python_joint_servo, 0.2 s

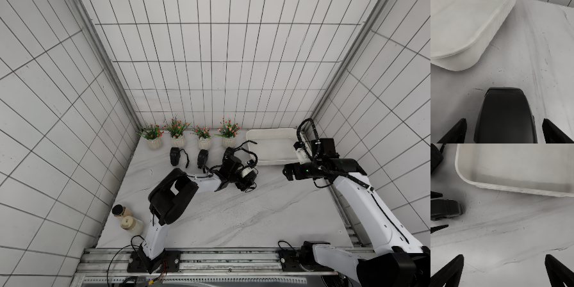R joints 0 72 66 -55 -5 -8, 307 -292 185, 48 8 -87, 17 -99 0, 93. L joints -44 120 72 10 16 12, 351 -112 47, 32 -73 -60, -91 -41 1, 79. Camera -53 61 796, 65 0 -76, 0 -100 0
right.servo_j([-0.008, 1.263, 1.155, -0.957, -0.093, -0.146])
right.gripper.move(0.093)
left.servo_j([-0.773, 2.102, 1.249, 0.170, 0.280, 0.213])
left.gripper.move(0.079)

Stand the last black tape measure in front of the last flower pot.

left.servo_j([-0.776, 2.118, 1.253, 0.182, 0.267, 0.205])
left.gripper.move(0.038)
